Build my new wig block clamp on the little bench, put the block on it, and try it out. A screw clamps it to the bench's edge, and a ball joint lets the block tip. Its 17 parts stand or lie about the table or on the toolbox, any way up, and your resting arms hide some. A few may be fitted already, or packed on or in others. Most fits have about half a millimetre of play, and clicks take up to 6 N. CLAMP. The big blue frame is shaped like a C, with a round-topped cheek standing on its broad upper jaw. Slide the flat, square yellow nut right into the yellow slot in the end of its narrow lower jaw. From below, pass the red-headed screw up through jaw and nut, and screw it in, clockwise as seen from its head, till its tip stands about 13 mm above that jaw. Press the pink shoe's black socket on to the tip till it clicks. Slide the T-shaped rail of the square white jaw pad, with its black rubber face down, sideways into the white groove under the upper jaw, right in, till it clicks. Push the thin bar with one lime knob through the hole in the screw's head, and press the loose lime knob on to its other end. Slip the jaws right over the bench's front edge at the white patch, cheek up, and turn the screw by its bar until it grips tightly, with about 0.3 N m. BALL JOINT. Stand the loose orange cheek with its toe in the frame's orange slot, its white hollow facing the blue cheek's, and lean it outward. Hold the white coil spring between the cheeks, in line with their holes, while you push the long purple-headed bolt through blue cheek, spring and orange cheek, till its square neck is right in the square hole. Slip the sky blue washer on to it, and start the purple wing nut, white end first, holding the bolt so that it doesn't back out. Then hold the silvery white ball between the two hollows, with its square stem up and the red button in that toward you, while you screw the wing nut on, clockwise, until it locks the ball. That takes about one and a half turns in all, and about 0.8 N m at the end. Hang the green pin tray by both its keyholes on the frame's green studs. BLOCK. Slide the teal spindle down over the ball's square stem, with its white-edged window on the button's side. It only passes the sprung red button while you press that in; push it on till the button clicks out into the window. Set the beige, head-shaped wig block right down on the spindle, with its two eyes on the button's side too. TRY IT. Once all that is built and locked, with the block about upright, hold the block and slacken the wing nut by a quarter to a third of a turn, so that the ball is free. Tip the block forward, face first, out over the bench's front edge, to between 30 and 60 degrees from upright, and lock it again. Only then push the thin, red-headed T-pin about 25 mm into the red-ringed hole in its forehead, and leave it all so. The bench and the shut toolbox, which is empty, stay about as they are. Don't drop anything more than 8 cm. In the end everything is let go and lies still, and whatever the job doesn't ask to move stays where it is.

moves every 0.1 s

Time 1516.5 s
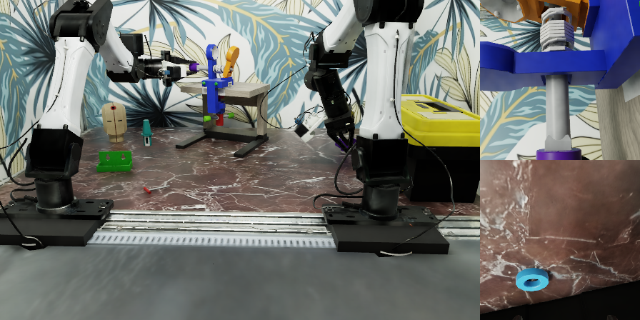C519 R570575485538593502523488597050 L467530551593500536501600500026

R505502474489496504500
R505503474489497504500
R504503474489497504500
R502502476491498504500
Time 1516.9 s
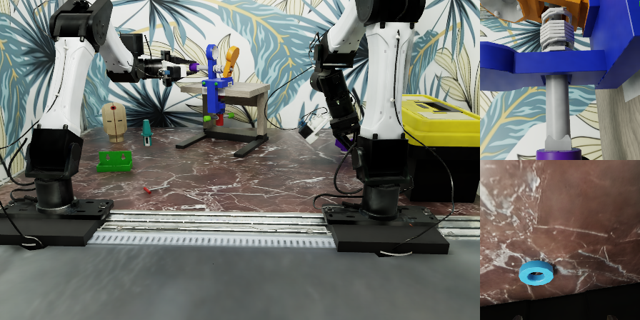C519 R572575483537593499520493598050 L467530551593500536501600500026

R500501477492499503500
R498501478493500503500
R498501479493500503500
R498501479493500503500
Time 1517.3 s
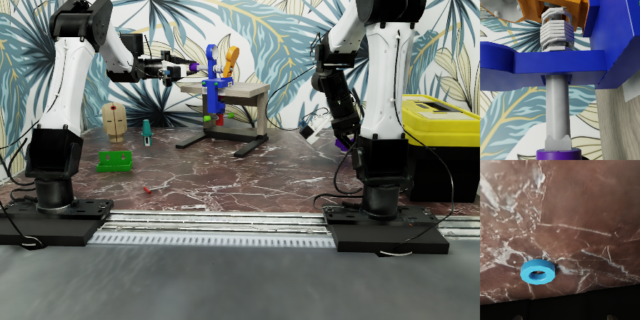C519 R573576483536593498519494598050 L467530551593500536501600500026

R498501479493501503500
R499500482494501502500
R499500489496501501500
R500500494
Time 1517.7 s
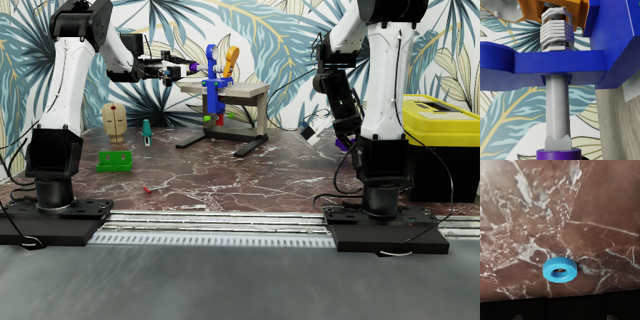C519 R572576478535594493520500598050 L467530551593500536501600500026

R500500497
hold
hold
hold
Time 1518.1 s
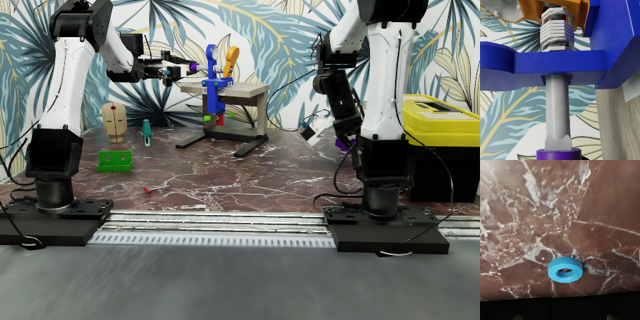C519 R572576478535594492520501598050 L467530551593499536501600500026

hold
R506511507504500500500 L502501499499500500490
R511520510506500500500 L503501499
R511522513506500500500 L503501499
R510521514506498500500 L503501499
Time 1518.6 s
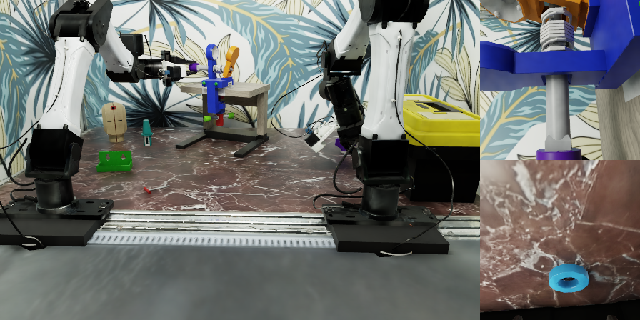C519 R575580476534594493522500598050 L467530551593499536501600500026

R508520513504497500500 L503501499
R508522508502497500500 L503501499498499500490
R506520506 L503501499
R504518505500497500500 L504501498
